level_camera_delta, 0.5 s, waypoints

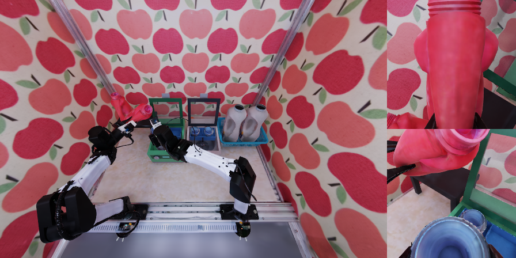R -203 504 396, -57 35 74, 79 1 61, 66. L -354 484 464, 41 0 91, 55 80 -24, 31. Camera 797, 0 77 64, 100 0 0

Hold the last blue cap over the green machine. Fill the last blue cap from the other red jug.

R502505532498498497458 L501504487505502516469
